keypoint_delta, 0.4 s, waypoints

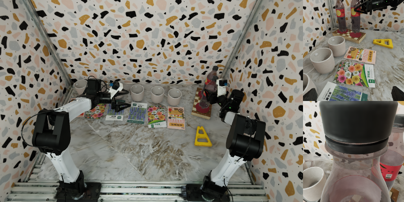R 362 665 642, -33 15 93, 94 2 33, 60. L -120 660 556, 95 25 20, 21 -2 -98, 94. Camera 875, 1 77 63, 100 -2 0

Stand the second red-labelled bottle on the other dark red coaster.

R500519500521501508479501493 L500500500501500496499500504
